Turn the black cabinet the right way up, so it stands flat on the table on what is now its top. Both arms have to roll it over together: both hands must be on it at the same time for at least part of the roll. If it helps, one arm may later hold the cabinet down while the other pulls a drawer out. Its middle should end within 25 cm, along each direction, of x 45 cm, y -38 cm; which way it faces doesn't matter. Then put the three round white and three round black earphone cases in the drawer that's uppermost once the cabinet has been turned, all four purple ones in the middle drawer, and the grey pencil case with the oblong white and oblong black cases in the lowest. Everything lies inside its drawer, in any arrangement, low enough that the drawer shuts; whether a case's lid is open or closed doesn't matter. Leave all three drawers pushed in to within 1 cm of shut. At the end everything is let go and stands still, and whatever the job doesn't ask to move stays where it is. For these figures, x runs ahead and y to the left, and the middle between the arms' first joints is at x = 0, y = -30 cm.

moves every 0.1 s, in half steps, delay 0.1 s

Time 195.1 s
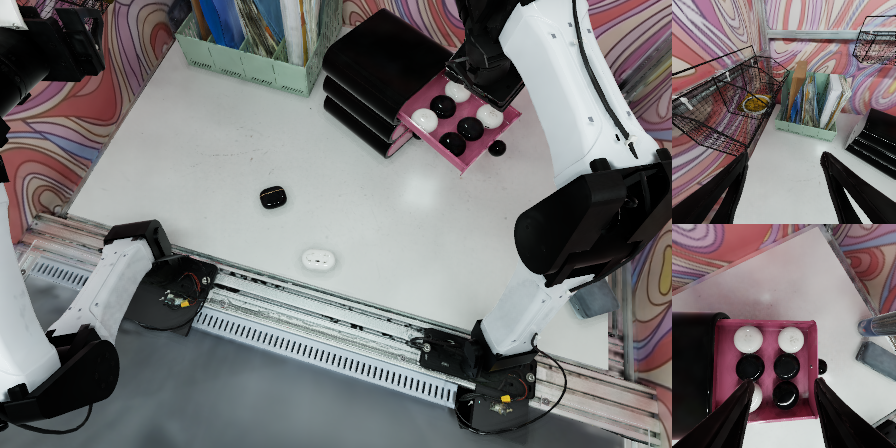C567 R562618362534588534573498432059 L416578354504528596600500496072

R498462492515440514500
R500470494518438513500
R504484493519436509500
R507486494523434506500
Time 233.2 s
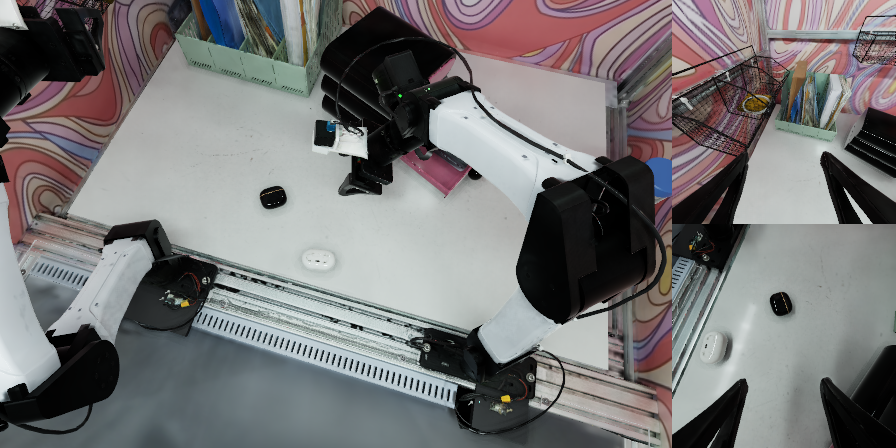C567 R499646338441581503499495600072 L416578354504528596600500496072

R446536495488486487500
R431536499490482486500
R448540492490486486500
R449542488489484484500
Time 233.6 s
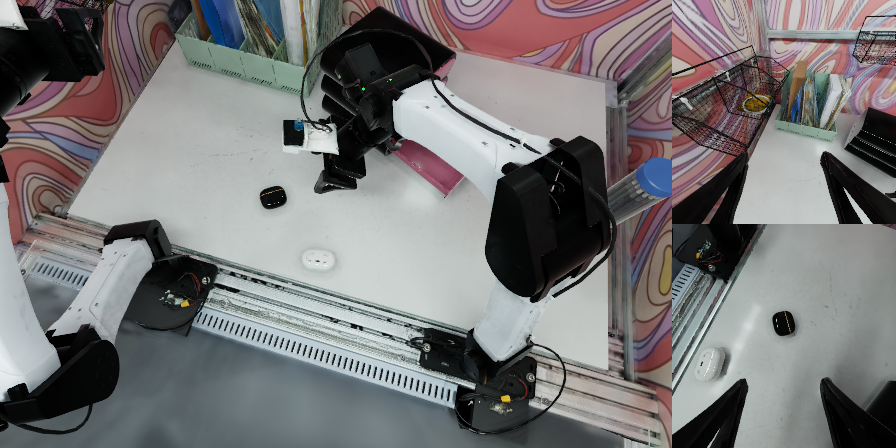C567 R487646339442581497489495599072 L416578354504528596600500496072

R447544490489482484500
R436544496492480486500
R454546491492484486500
R462552484489484484500
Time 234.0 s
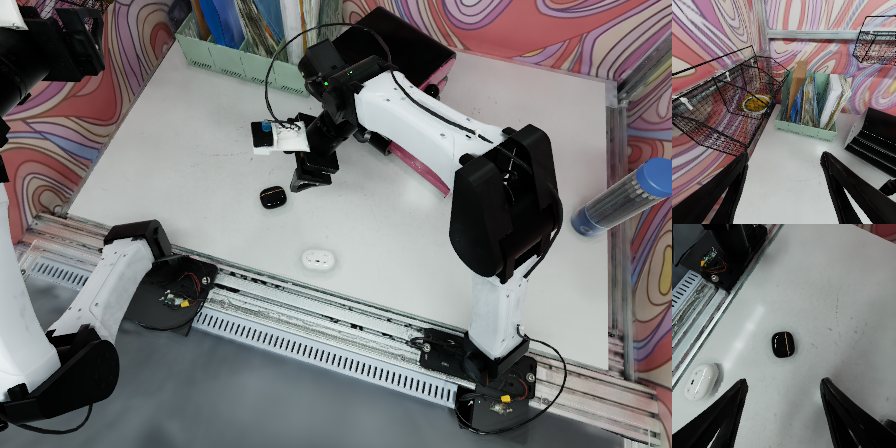C567 R476647340443582492479495598072 L416578354504528596600500496072

R472552489491486484500
R469554494491486484500
R476556490491488484500
R483554486489490484500
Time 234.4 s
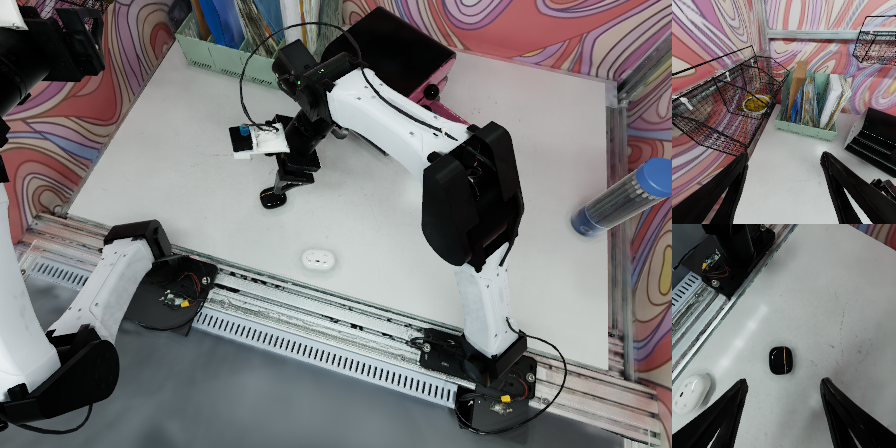C567 R468648340445583487471495596072 L416578354504528596600500496072

R490552486489492484500
R493548492492494486500
R502548491492496486500
R507552490492498486500
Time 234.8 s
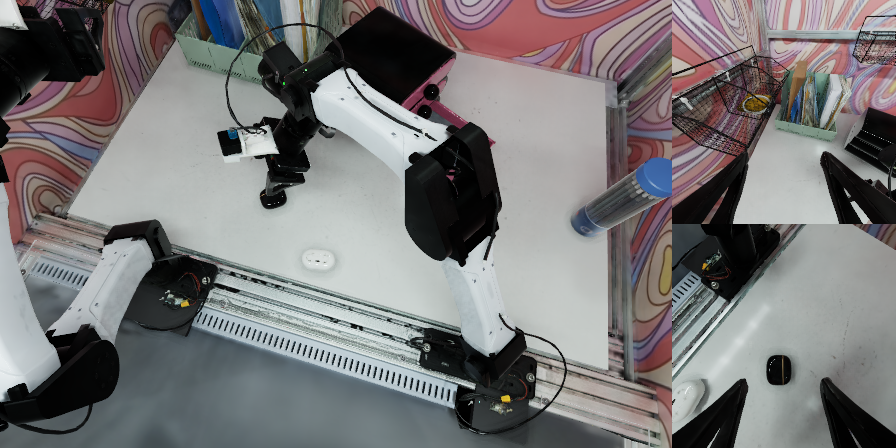C567 R464650339446583485466496594072 L416578354504528596600500496072

R508556491492498486500
R508562493492498486500
R510564491492498486500
R510560491492500486500
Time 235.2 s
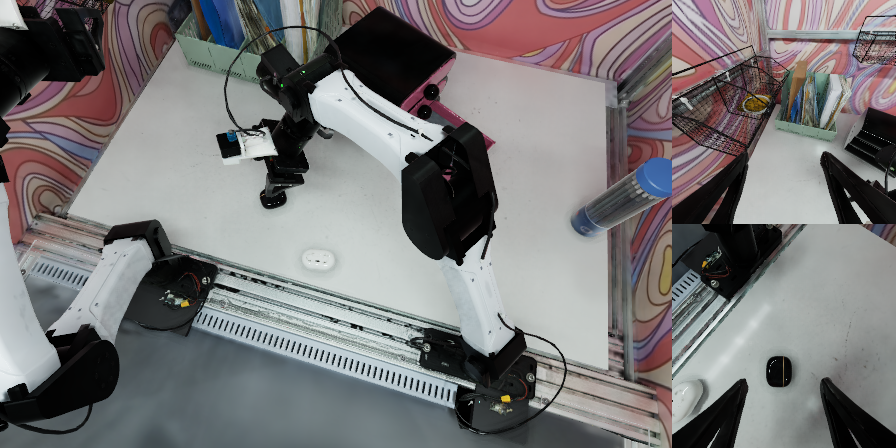C567 R464651339447583484465496594072 L416578354504528596600500496072

R510552491492500488500
R510552491492500488500
R512552490492500488500
R512552490490500486500
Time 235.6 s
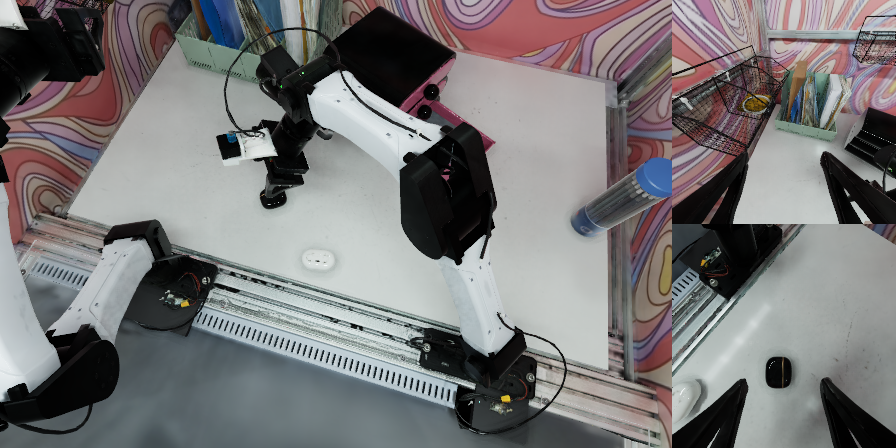C567 R464652339447583484465496594072 L416578354504528596600500496072

R512548490492500488500
R508536493493500492500
R507514496
hold
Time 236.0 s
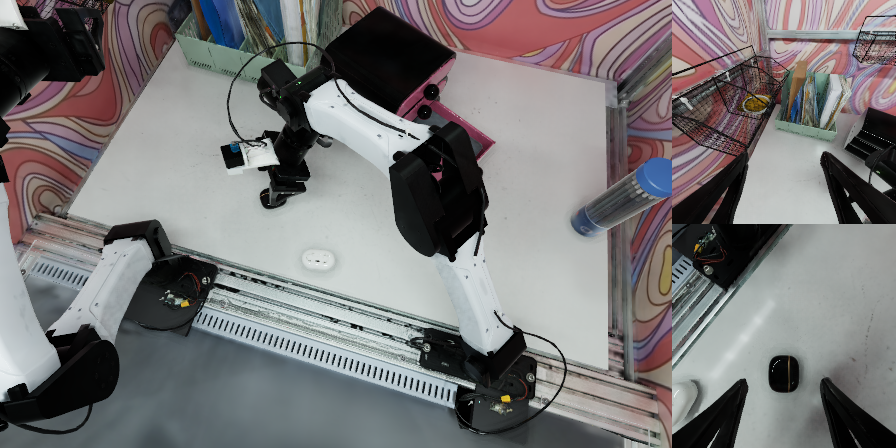C567 R465659338452585480465501594072 L416578354504528596600500496072

R501496502
R501496502
R501496502
R500496500
R501496502
R501496502
R500496500
R500496500
R498496501
R506512507
R512528513
R512544511
R509556510
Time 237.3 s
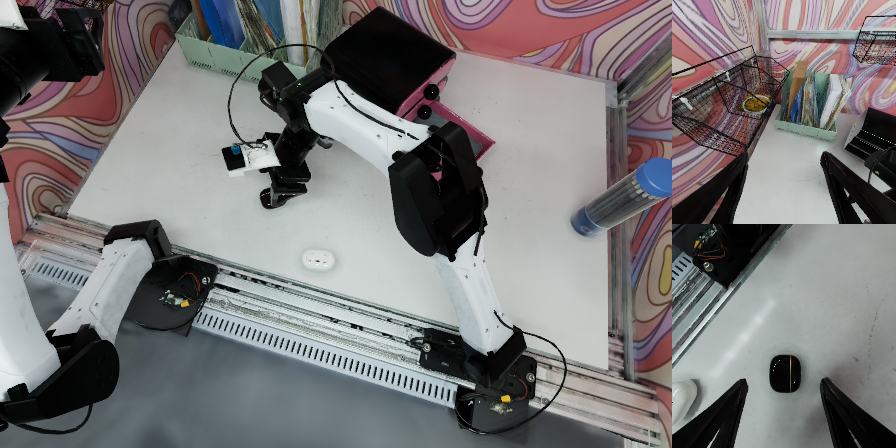C567 R466660338452585480464502593072 L416578354504528596600500496072

R505558509
R500558506
R498552507
R498548507
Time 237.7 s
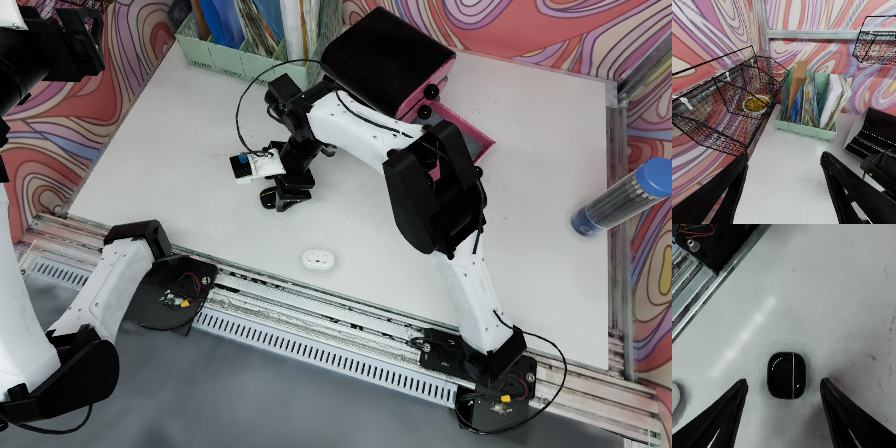C567 R467668338453586479464503593072 L416578354504528596600500496072

R496542507
R498538507
R499532504
R501526504
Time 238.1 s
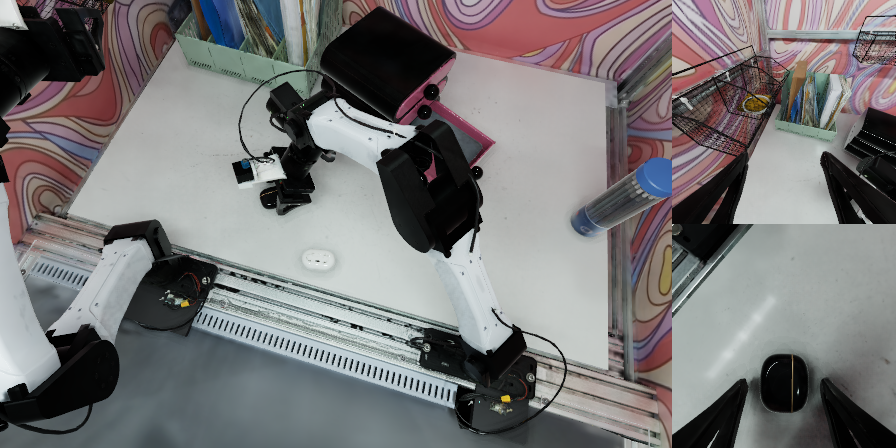C567 R466672338452585480464501593072 L416578354504528596600500496072

R501522502500502500464
R501520502500502500464
R502518501498502499482
R502516501498502499490
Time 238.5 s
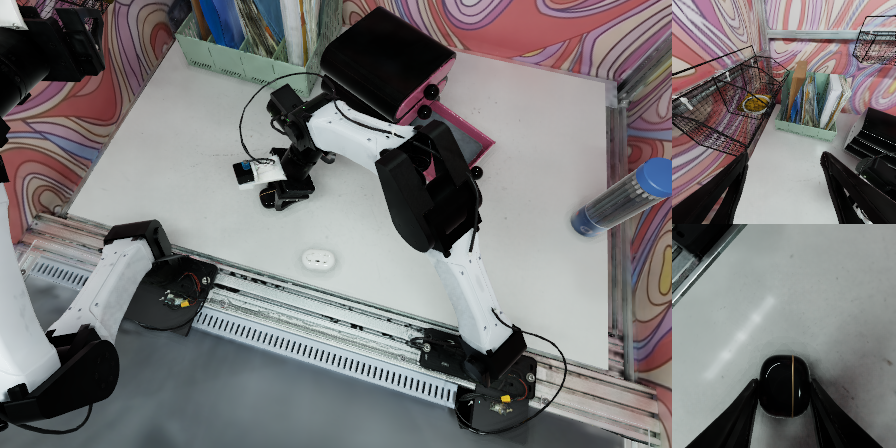C567 R466672339452585481464501593047 L416578354504528596600500496072

R506476492497510497476
R510436485496516493476
R510438485498516492476
R508440491501512496490
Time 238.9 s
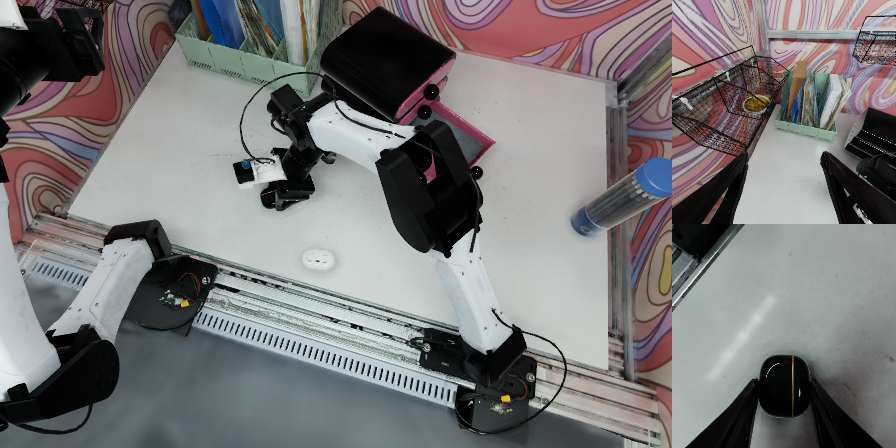C567 R467671338453586481468504595047 L416578354504528596600500496072

R501450496502508501490
R499464496
R499470496
R499468496
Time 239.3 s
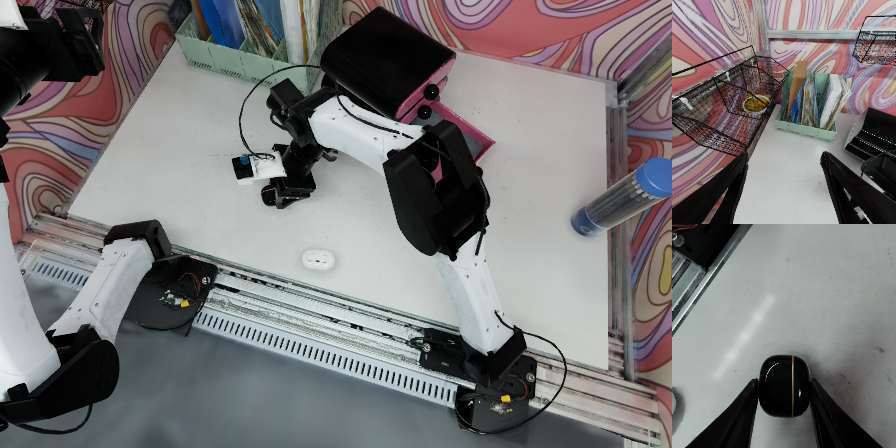C567 R468668338453587482470504595047 L416578354504528596600500496072

R498470499
R498476499
R498488501
hold
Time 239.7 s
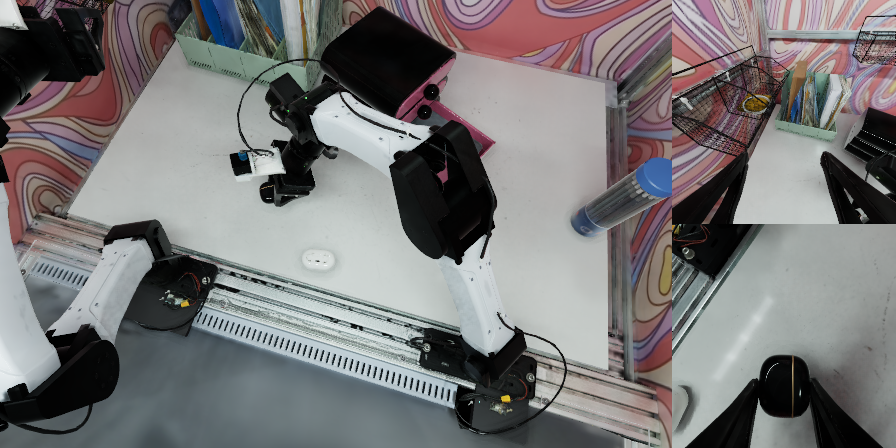C567 R467664338452586484472502596047 L416578354504528596600500496072

R500506500
R500504500
R500504500
R500504500
R500504500
R500504500
R500504500
R500504500
R500504500
R516492499498514494490
R535480498497530490490
R549468498496544487490
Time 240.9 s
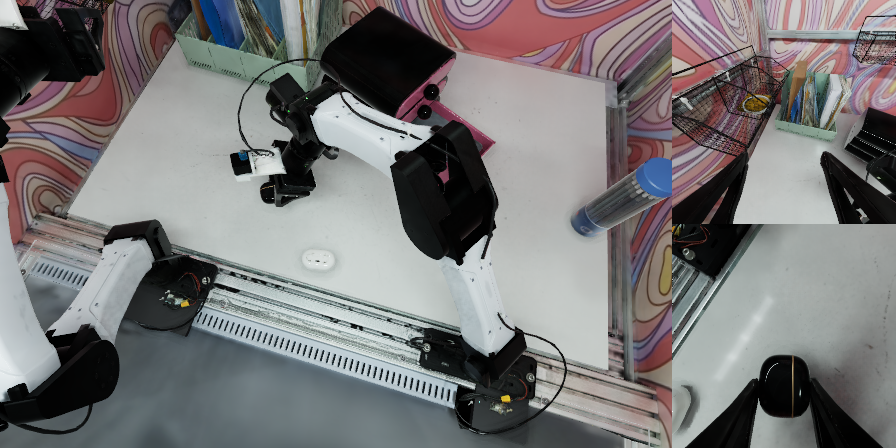C567 R469665337454587483474505596047 L416578354504528596600500496072

R552448506501550489490
R550442515504554491490
R553452518504556491490
R559464518502560491490
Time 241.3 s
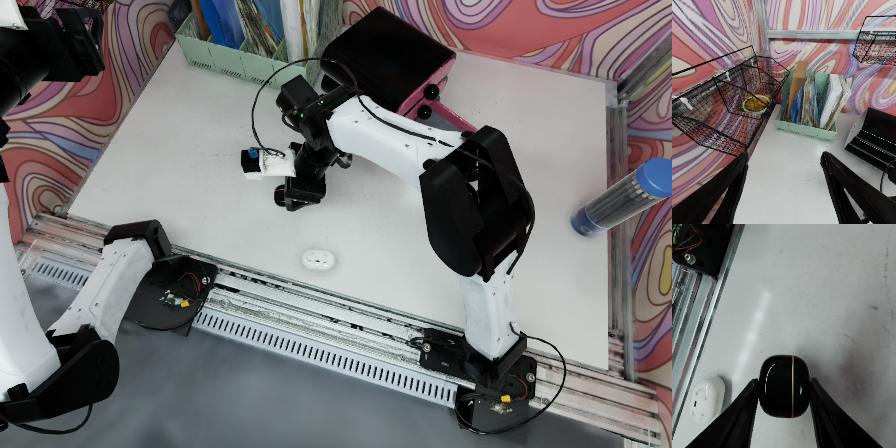C567 R478659333458590492499509600047 L416578354504528596600500496072

R563470517501560489490
R561468518502560491490
R560464520504560493490
R559464518505562494490
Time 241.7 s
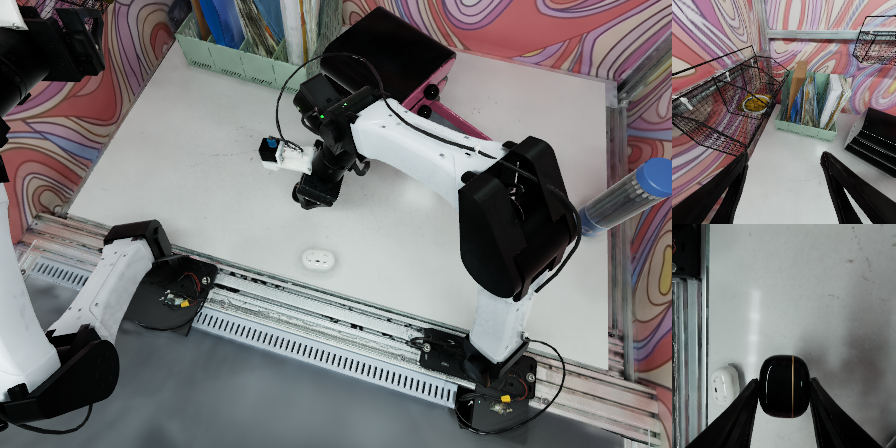C567 R487655333463593501526509596047 L416578354504528596600500496072

R561466518505562494490
R561466518505562496490
R562466519505562496490
R564468519508562498490
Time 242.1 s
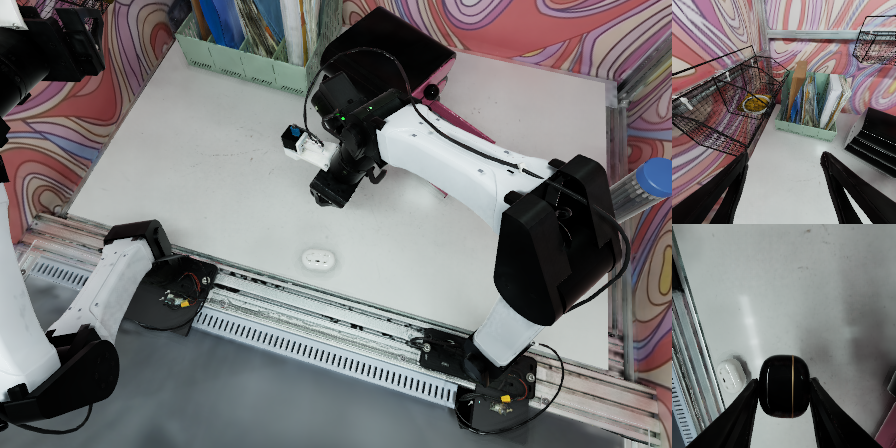C567 R495652332468594509549508587047 L416578354504528596600500496072

R564468519508562498490
R565470516508560498490
R564470519508560498490
R568474520508562498490
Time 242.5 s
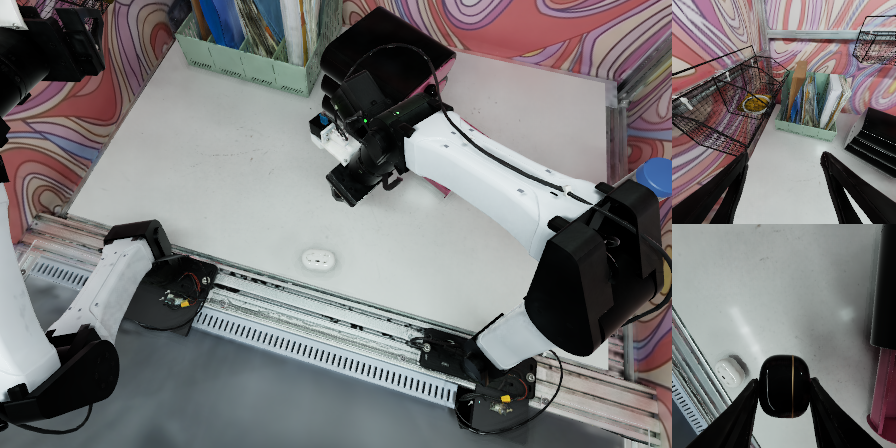C567 R504647333473594519571506570047 L416578354504528596600500496072

R571478521506562500490
R572480525508562500490
R570482527508562500490
R568484532511560501490
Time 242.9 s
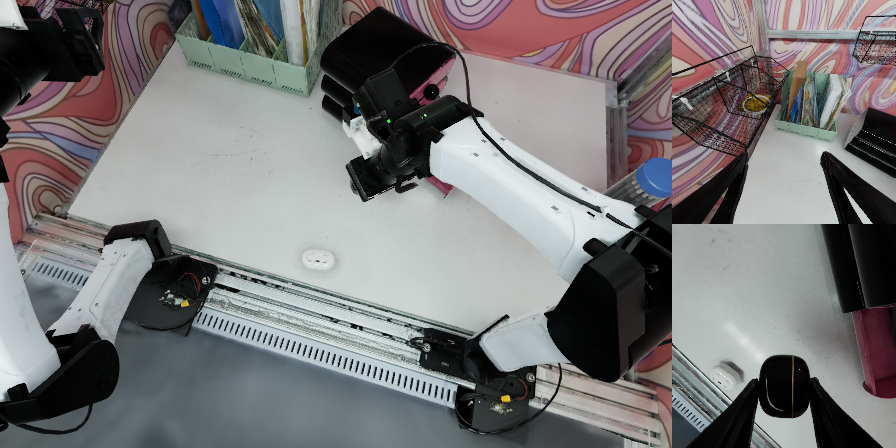C567 R514645334480594527588505547047 L416578354504528596600500496072

R567486537511560501490
R566490541513560502490
R562490549516560504490
R559494554516560504490
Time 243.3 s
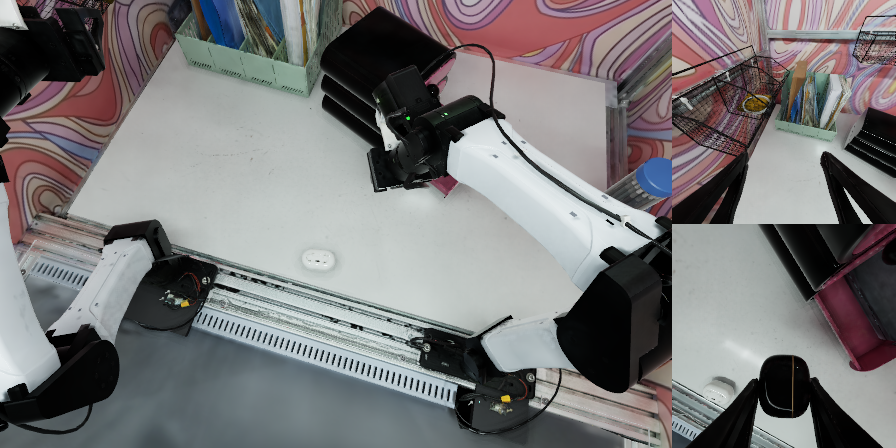C567 R523644337488594533598505521047 L416578354504528596600500496072

R555494561518560505490
R551498566520560505490
R549506569520560505490
R545514570520560505490
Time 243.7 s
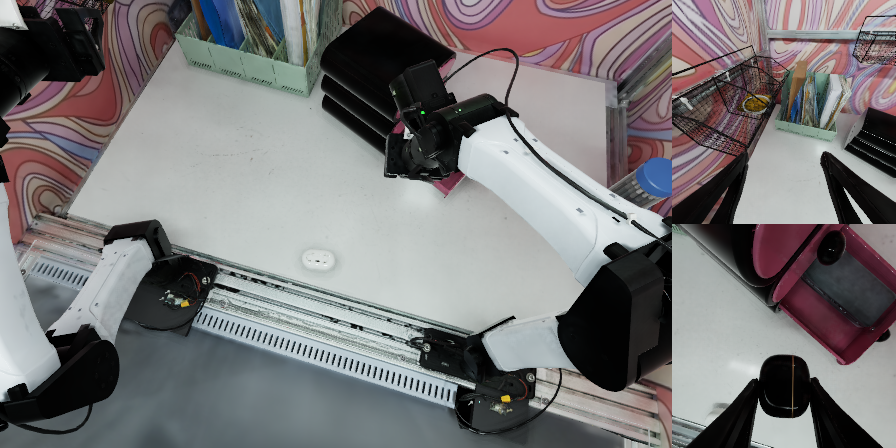C567 R531644343496592540600507494047 L416578354504528596600500496072

R545520570520560505490
R546522572520560505490
R546520572522560504490
R547520574524562505490
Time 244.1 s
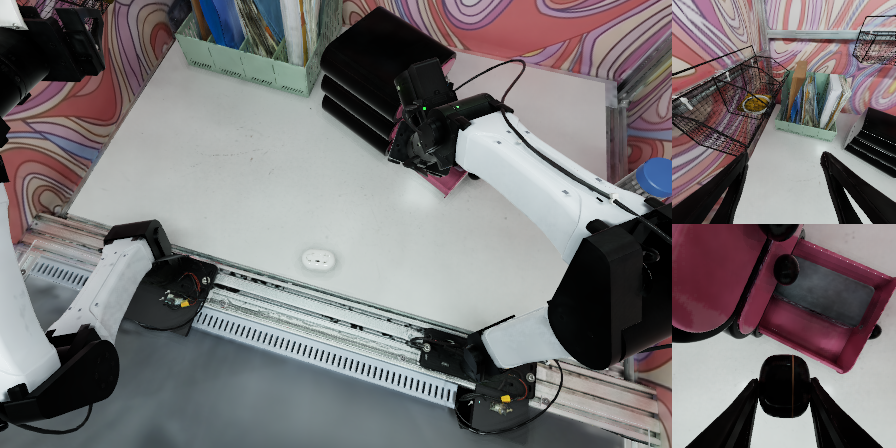C567 R536647350504590544594511469047 L416578354504528596600500496072

R547518574526560505490
R542532573522546504490
R539542568519532501490
R531538556514520498490
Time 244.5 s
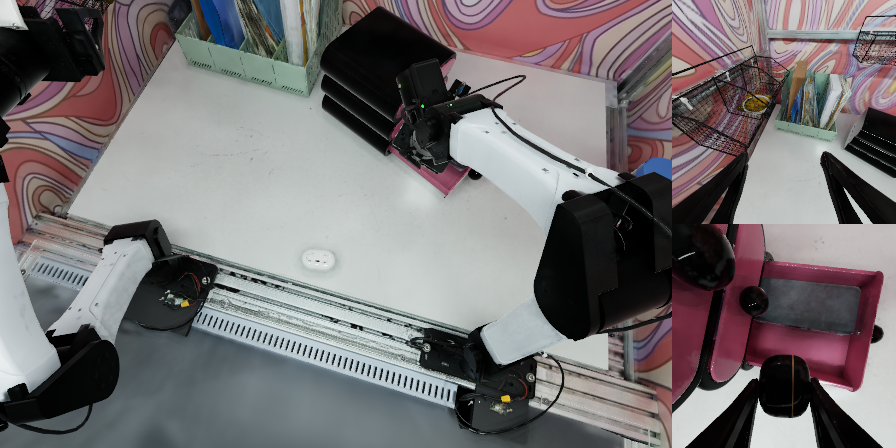C567 R541652358513587548584516448047 L416578354504528596600500496072

R519538542512512497490
R511532536512508497490
R508532533512508497490
R508532529509508495490
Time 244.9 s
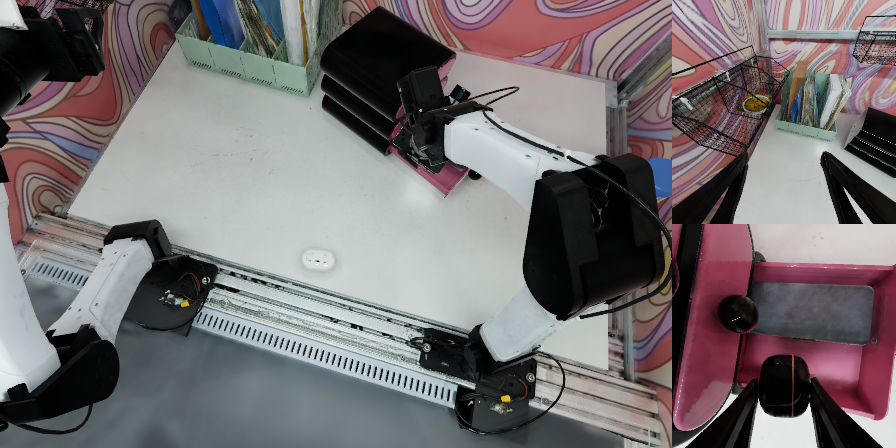C567 R542658361514586549581518445047 L416578354504528596600500496072

R508528527509506495490
R507522525509506495490
R509520522508506493490
R509520522507506494490
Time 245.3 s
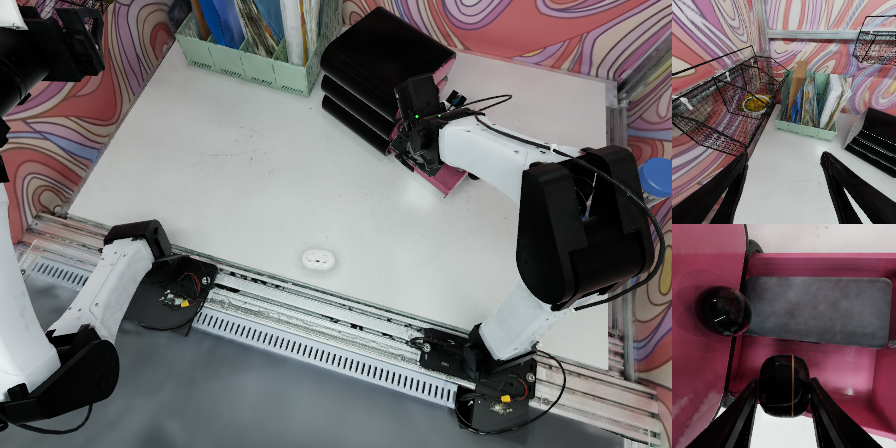C567 R542662363514586549581519444047 L416578354504528596600500496072

R508522521507506494490
R509522518507506494490
R511516518507506494490
R511510518507506494490
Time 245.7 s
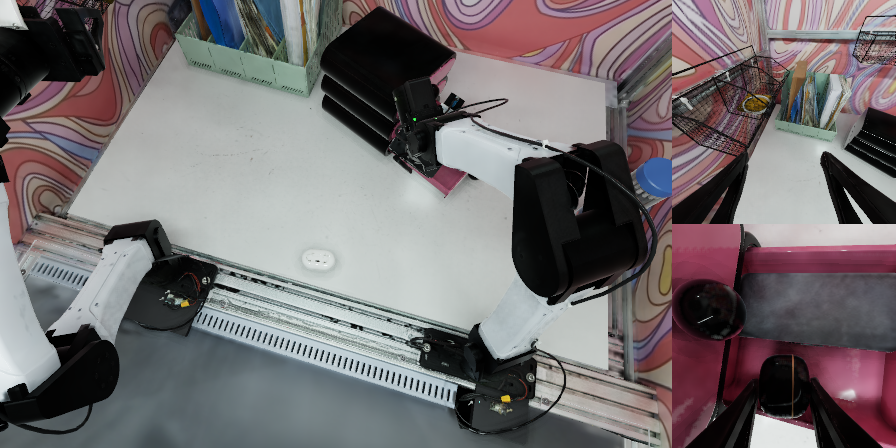C567 R542665363514586549581519444047 L416578354504528596600500496072

R509506518507504494490
R511506516507504494490
R511506516507504494490
R510506514505504494490
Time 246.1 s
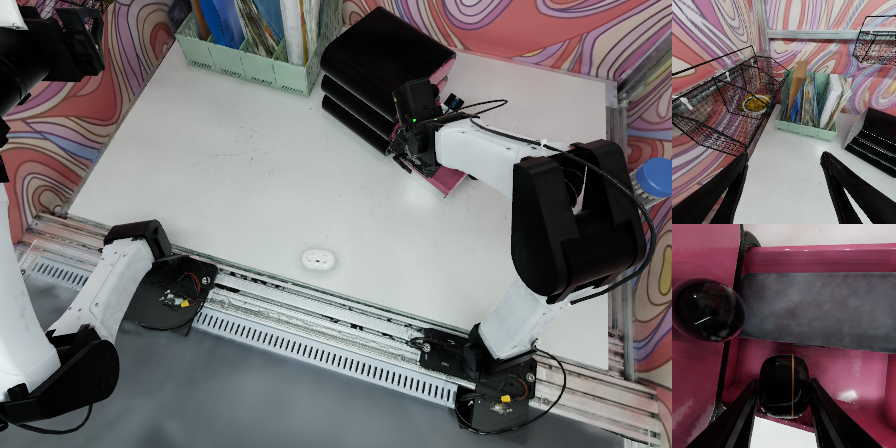C567 R542665364514585550580519444047 L416578354504528596600500496072

R510506512505504494490
R507504508
R504500505
R503498503
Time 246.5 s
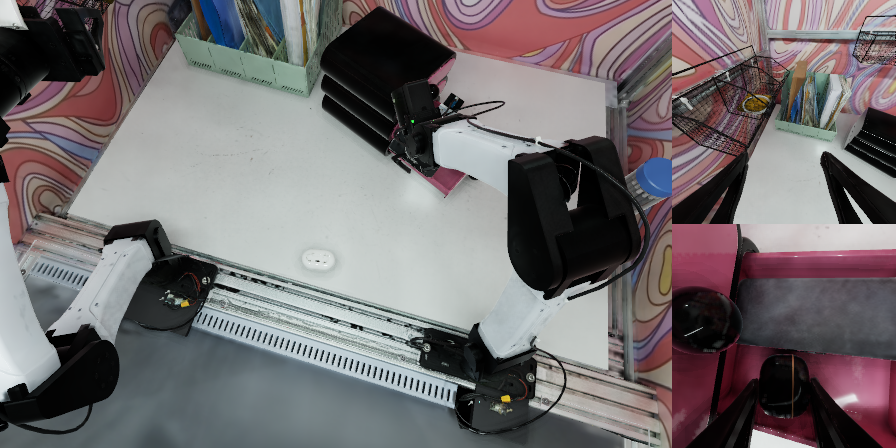C567 R543666366517584552580519443047 L416578354504528596600500496072

hold
hold
hold
hold
R499502498498500501514
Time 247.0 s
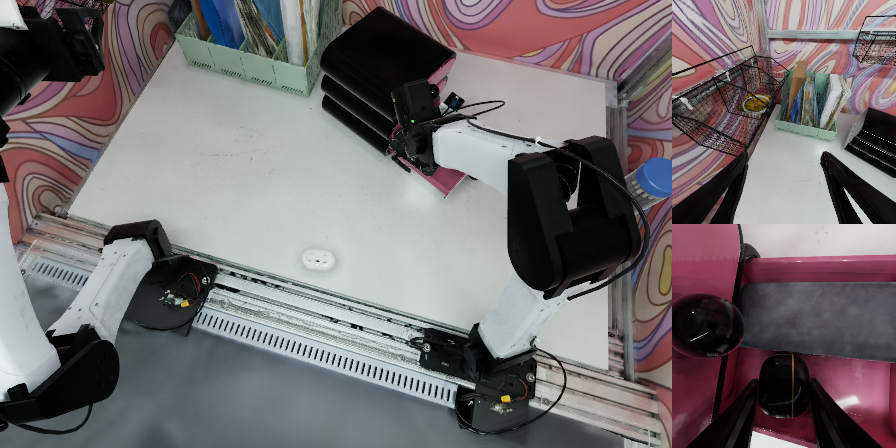C567 R543666366517584552580519443047 L416578354504528596600500496072

R499502498498500501509
R499502498498500501507
hold
hold
